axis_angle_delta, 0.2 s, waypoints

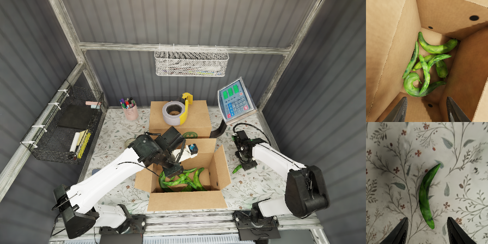R 255 -308 86, 16 -33 -93, -95 -30 -6, 53. L 168 59 252, 14 -39 -91, -95 -32 -1, 53. Camera -120 69 897, 63 -5 -77, -4 -100 3

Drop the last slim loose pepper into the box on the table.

right position: 0.3 -0.2 -0.9; rotation: -0.09 0.78 -0.62 0.7; gripper: 5.4
left position: 0.0 0.0 0.2; rotation: -0.79 -0.59 -0.19 0.2; gripper: 5.4
